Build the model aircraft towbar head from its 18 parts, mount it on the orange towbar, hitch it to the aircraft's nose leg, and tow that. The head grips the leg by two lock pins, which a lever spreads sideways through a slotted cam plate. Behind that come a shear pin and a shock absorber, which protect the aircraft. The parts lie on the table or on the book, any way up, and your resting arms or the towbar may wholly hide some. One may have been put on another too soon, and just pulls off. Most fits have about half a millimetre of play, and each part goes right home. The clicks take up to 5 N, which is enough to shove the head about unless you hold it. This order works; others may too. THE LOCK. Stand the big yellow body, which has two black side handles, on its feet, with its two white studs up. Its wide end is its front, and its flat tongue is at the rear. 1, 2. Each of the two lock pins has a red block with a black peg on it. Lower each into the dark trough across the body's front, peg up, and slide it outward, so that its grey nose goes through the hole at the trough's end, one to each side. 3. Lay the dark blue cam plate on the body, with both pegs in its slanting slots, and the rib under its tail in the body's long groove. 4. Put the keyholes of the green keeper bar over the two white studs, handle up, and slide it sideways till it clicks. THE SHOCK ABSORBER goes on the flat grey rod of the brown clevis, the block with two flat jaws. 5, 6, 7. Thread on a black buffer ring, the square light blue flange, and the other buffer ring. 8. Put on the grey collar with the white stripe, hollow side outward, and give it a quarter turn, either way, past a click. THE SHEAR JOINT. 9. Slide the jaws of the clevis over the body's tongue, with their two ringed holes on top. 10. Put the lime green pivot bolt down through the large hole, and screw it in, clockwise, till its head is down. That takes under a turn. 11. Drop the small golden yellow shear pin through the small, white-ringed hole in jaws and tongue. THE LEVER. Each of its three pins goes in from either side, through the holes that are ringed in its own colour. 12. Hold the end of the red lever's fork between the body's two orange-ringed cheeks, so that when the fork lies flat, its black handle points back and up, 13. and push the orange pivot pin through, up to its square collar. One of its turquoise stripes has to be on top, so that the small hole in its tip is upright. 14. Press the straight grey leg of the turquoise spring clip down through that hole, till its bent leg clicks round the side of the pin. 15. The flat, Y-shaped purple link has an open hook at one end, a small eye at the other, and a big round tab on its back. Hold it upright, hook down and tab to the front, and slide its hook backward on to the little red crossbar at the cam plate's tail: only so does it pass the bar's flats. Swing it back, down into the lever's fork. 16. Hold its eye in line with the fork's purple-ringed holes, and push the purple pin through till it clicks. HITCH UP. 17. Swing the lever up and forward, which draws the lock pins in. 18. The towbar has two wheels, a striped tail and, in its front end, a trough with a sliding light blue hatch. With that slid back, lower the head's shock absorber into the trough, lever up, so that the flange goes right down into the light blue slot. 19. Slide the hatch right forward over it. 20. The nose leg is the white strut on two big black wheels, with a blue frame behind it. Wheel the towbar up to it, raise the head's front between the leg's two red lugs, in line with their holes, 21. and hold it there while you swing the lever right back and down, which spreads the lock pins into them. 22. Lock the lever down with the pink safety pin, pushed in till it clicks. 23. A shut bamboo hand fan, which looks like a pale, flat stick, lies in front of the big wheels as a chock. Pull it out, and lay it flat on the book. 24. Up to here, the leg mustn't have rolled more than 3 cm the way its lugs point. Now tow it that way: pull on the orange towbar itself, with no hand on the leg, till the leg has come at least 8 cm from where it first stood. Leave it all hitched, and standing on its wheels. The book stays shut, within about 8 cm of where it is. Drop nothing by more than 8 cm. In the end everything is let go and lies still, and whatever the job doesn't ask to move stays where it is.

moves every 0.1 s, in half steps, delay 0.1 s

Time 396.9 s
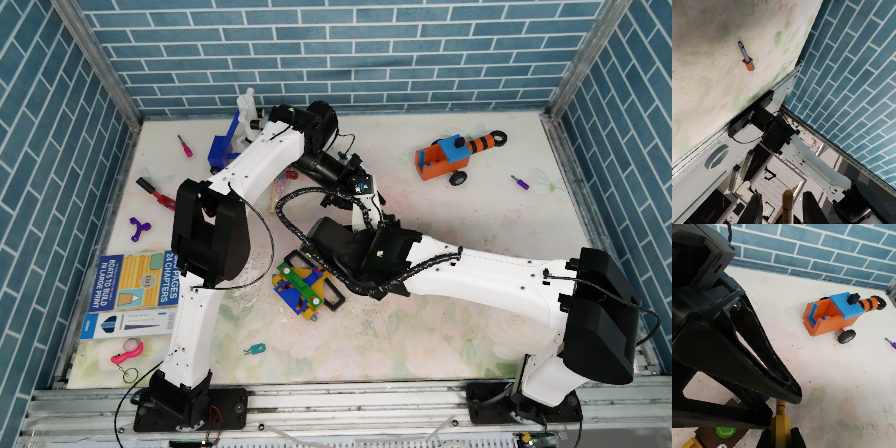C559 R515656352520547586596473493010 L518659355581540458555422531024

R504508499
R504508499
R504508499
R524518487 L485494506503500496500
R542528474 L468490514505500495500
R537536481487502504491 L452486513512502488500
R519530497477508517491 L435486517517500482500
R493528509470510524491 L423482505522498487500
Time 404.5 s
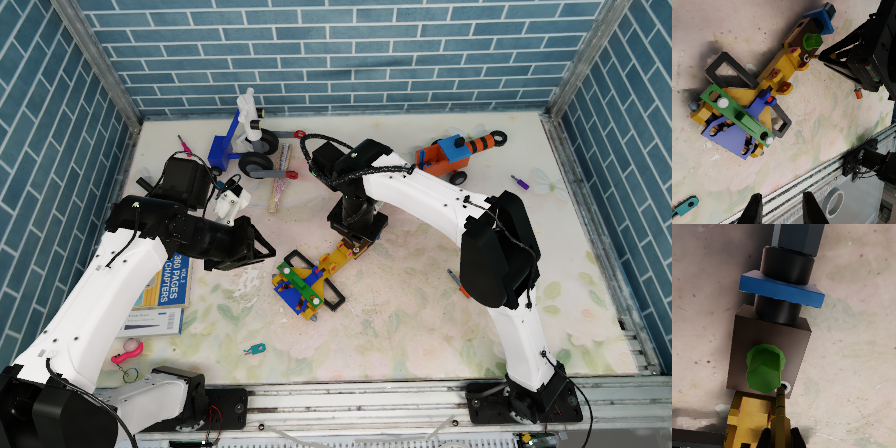C559 R506686352500600499585500448010 L467659331560579517580439501024

hold
hold
hold
hold
hold
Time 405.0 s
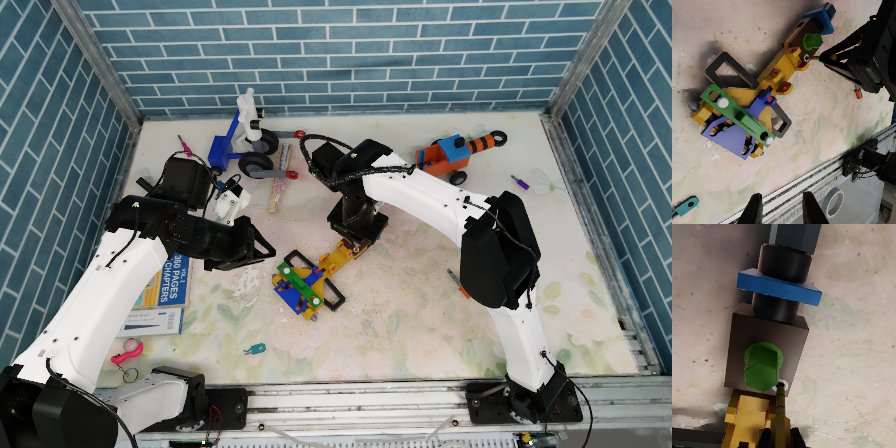C559 R507686352500600499585499448010 L467659331560579517580439501024

R500500500
hold
R500502500
R500504500
R500506500
R500506500
R500508500
R500510500
R500510500
R502514500
R502516500
R502516498
R500512500
R500510500
R502510500
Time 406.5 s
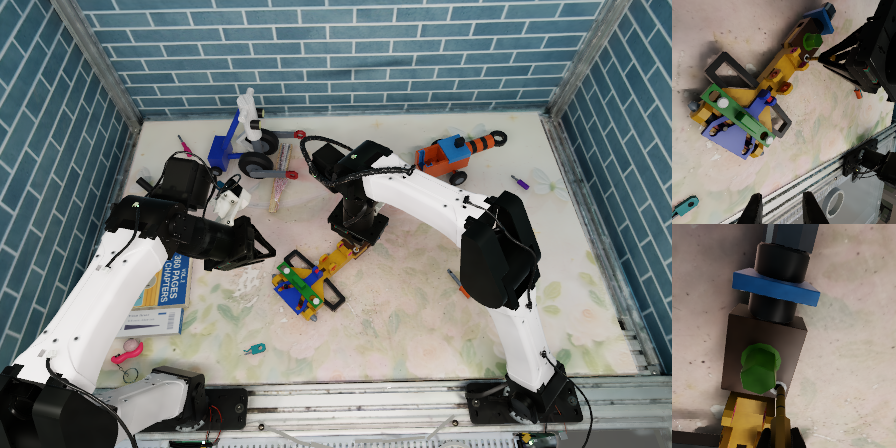C559 R507687352500600499585499448010 L467659331560579517580439501024

R502510500
R502508500
R500504500
hold
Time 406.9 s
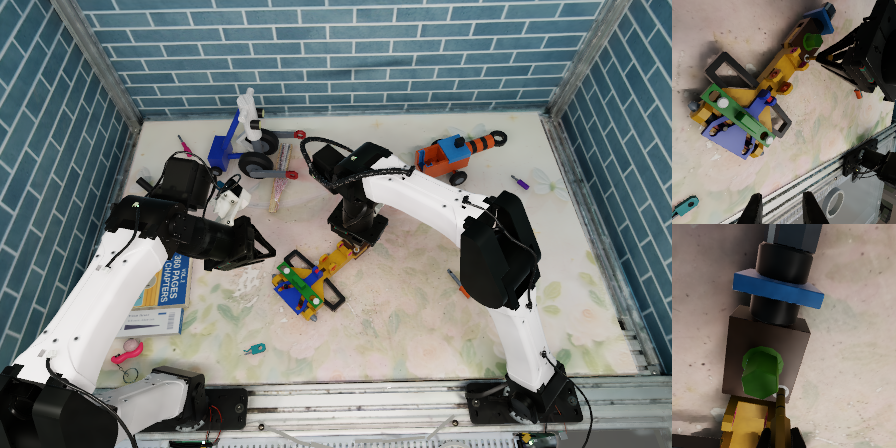C559 R507688352500600499585500448010 L467659331560579517580439501024

hold
R502510500
R502518500
R502520500
R500518502
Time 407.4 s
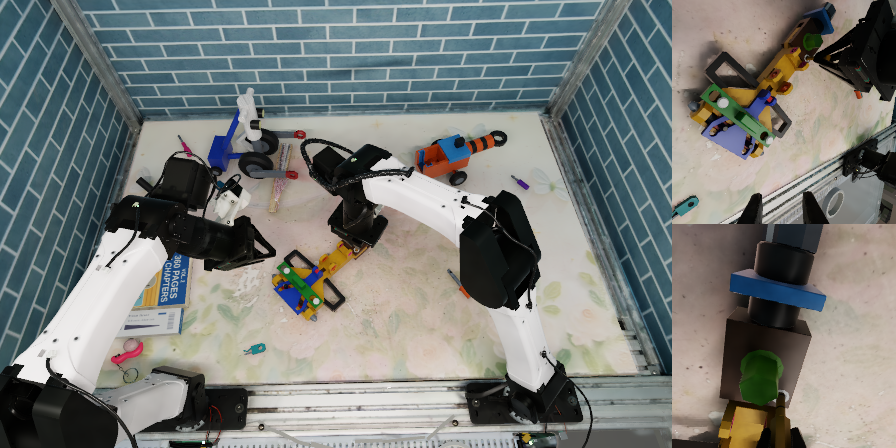C559 R507689352500600499585500448010 L467659331560579517580439501024

R500520500
R500520502
R500520502
R500514500
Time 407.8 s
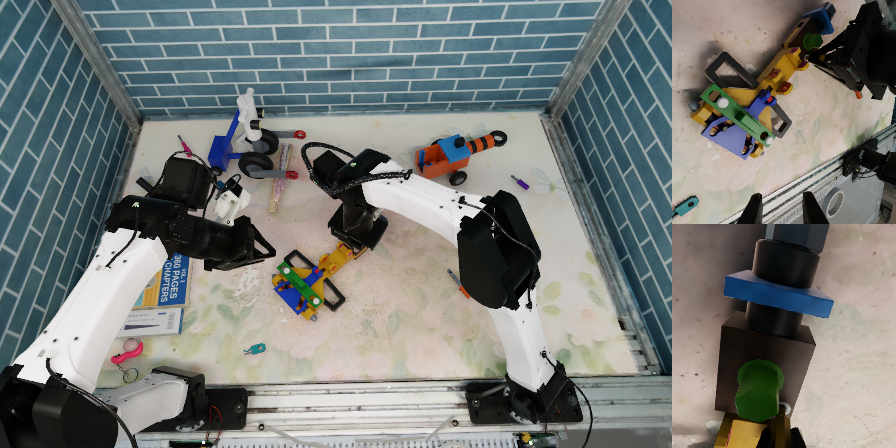C559 R507692352500600500585500448010 L467659331560579517580439501024

R502512500
R502510500
R502510498
R502510498
R502510498
R502510498
R502510498
R502508498
R502508498
R502508498
R502508498
R502508498
R502508498
R502508498
R502508498
R502506498
R496508497
R490508499498498502491
R497512506500500500491
R502514512502502498491
R509516505499502496491
R512516498495502493491
R503516492495500495491
R497516490494498497491
R493514489
R494514497498500500491
R493514505500500502491
R491514509
R497512504
R502510502498500498491
R500510502
R500510500
R500510502
R500510502
R500510502
R498510502
R498510502
R500510502
R500510502498500498514 L500500500500500500515
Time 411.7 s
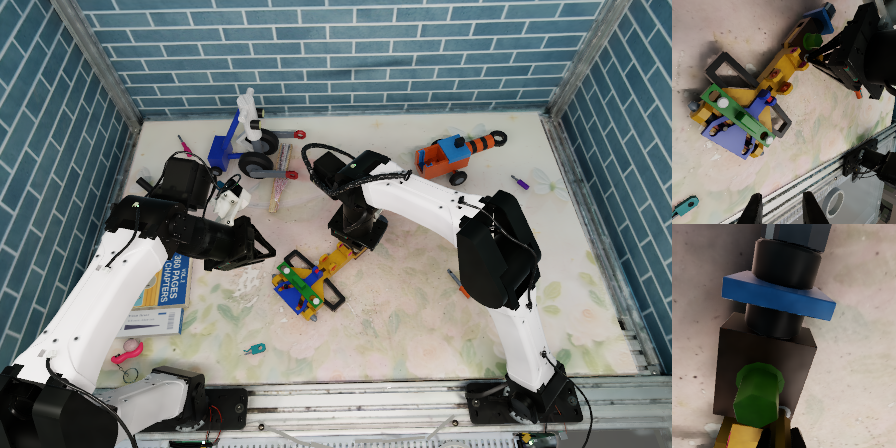C559 R507692352500600500585500448010 L467659331560579517580439501024

R500510502498500498509 L500500500500500500515
R498510502498500498506 L500500500500500500508
R495494503
R498488502
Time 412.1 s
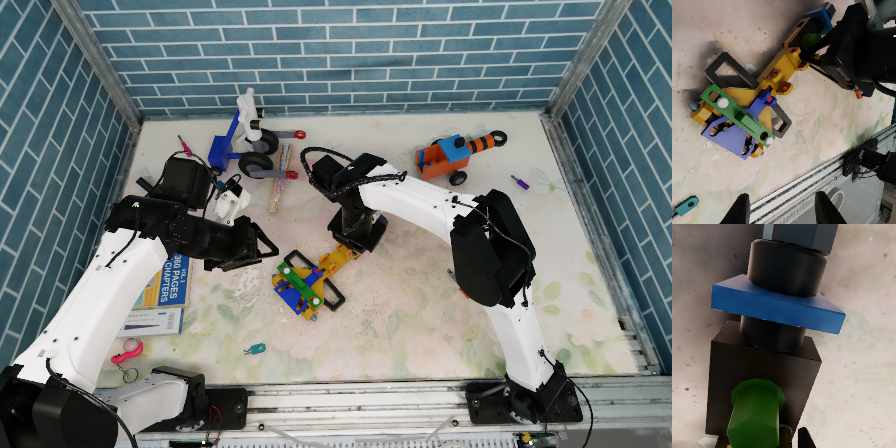C559 R507695352501600499585498448018 L467659331560579517580439501039

R498490502
R498490502
R498490502
R498490502
R498476500501500504500 L489504521499494504500
R498462500 L476508541499486510500
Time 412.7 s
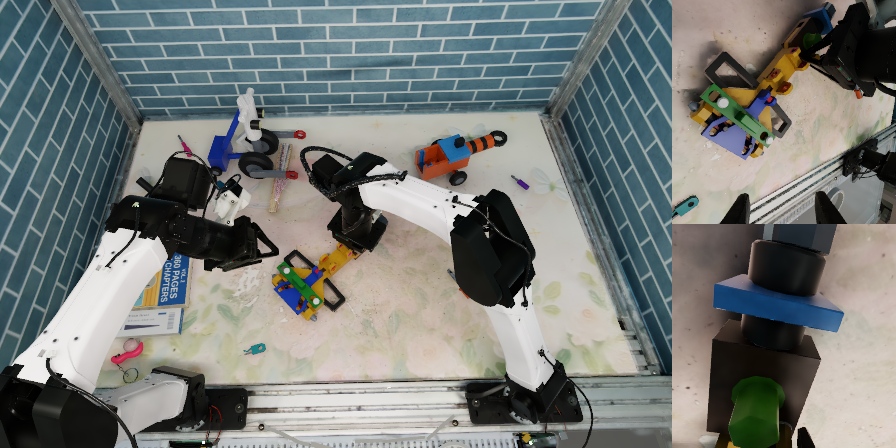C559 R507694352501600499585498448018 L467659331560579517580439501039

R498456500 L463512565500478516500
R496452499 L450512586501470522500
R498456498 L447508590505468523500
R506456497503500505500 L441510591505466523500
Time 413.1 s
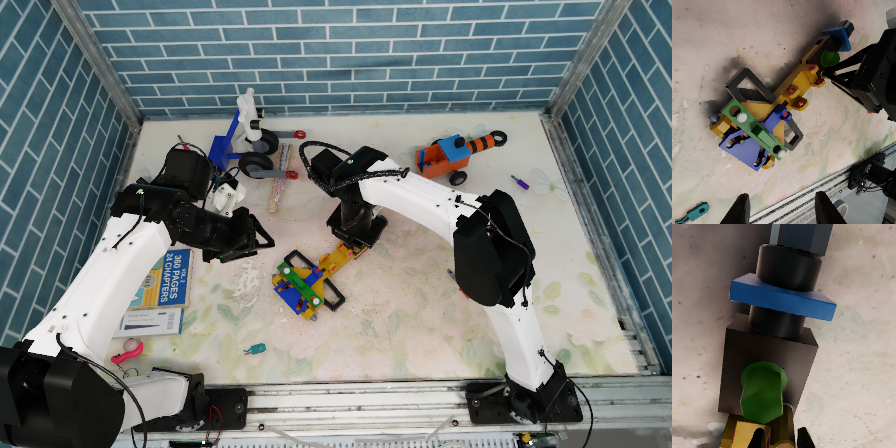C559 R506690353501600499585498448018 L463662339552583519583445509039

R513454496505500507500 L437512592505466525500
R517448496507498507500 L433512592505466525500
R527440496509498509500 L429512591505464525500
R537436497510496512500 L425512586505464525500
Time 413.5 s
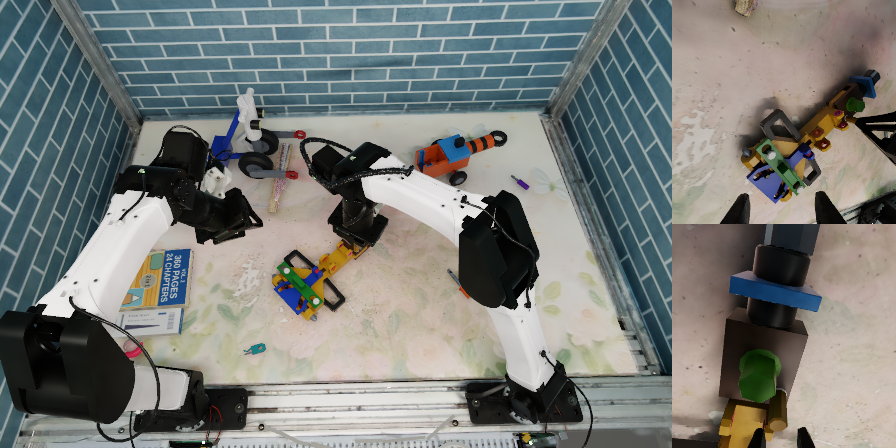C559 R508685352500600500585500448018 L454665352539588527587455522039

R543442496509496509500 L426512584505464525500
R545442496510494512500 L422514584503464525500
R546444492512494512500 L418516583503464525500
R548448489514492512500 L416516581505464525500
